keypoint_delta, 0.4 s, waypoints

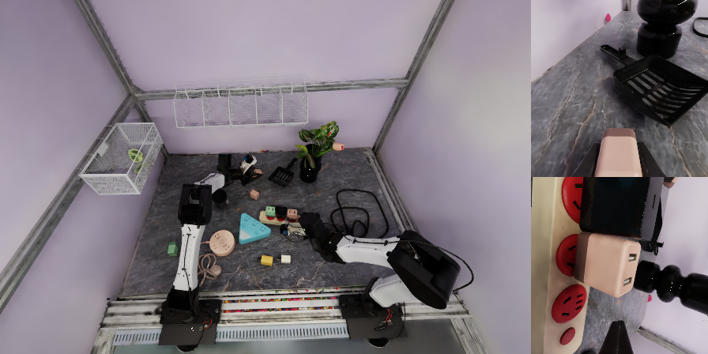R 135 792 428, -12 51 85, -9 -86 50, 0. L -66 837 692, 88 35 32, 34 1 -94, 27. Camera 876, -3 78 62, 100 3 0

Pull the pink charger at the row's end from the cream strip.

R500500500500501500500501500 L496510501493498524511500474
